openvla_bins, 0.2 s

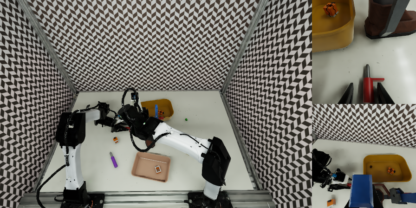R -94 26 778, -13 -40 91, 99 -13 9, 12. L -189 148 1009, 84 33 43, 1 79 -62, 35. Camera 892, -1 -63 -77

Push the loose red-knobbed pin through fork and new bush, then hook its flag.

128 128 128 128 128 129 0 128 128 128 128 128 128 97
